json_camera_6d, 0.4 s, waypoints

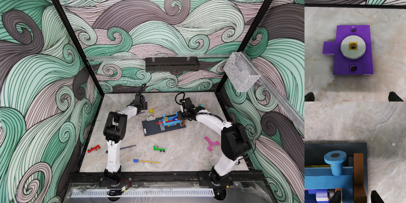R 229 109 942, -7 19 98, 98 -18 11, 37. L -109 31 1076, -2 -9 100, 100 -6 1, 92. Camera 905, -2 -64 -77
{"right": {"position": [0.229, 0.109, 0.942], "rotation": [-0.193, -0.966, 0.174, 0.979, -0.176, 0.106], "gripper": 0.037}, "left": {"position": [-0.109, 0.031, 1.076], "rotation": [-0.054, -0.994, -0.093, 0.998, -0.055, 0.014], "gripper": 0.092}}

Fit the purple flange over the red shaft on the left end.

{"right": {"position": [0.228, 0.106, 0.939], "rotation": [-0.190, -0.968, 0.162, 0.979, -0.174, 0.107], "gripper": 0.038}, "left": {"position": [-0.109, 0.032, 1.124], "rotation": [-0.051, -0.994, -0.093, 0.999, -0.053, 0.013], "gripper": 0.092}}
